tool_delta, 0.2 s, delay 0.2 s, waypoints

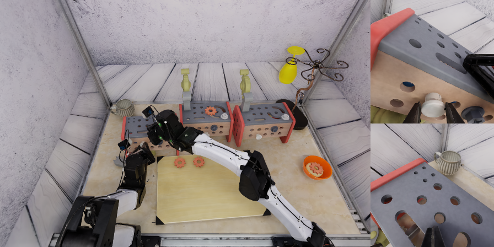R -170 672 544, -69 45 57, 64 0 77, 0. L -197 716 481, -7 22 97, 86 -48 17, 26. Camera 848, -2 76 65, 100 2 0

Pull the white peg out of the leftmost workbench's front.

R508490498504503498500 L495499501503500500484
